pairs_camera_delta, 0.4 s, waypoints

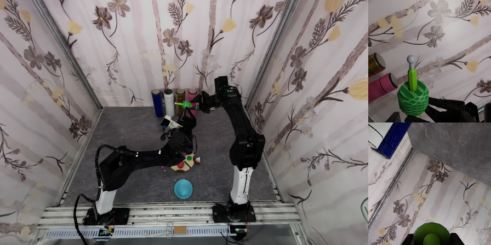R 41 -91 823, -84 12 53, 1 98 -21, 33. L 2 -49 761, -5 -89 45, 41 -43 -80, 55. Camera 877, 0 -64 -77

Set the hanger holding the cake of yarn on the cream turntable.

R: position x=+15 y=+3 z=-14 rotation rx=-3.1 ry=+2.7 rz=+2.7 grip=-33 | L: position x=+1 y=+1 z=+2 rotation rx=+0.0 ry=+0.1 rz=+0.0 grip=-1
